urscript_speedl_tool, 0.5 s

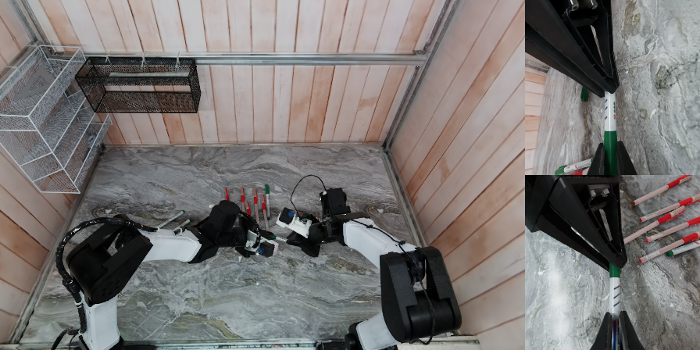R 86 802 418, -64 74 20, 31 1 95, 9. L 21 810 435, 82 50 27, -19 69 -70, 11. Camera 878, 0 77 64, 100 0 0

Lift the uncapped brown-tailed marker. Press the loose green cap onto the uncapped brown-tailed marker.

speedl(in_tool([-0.001, 0.000, 0.000, -0.01, -0.02, 0.01]), a=5) # right
rq_move(255) # right
speedl(in_tool([-0.026, -0.001, -0.021, 0.00, -0.02, -0.01]), a=5) # left
rq_move(255) # left
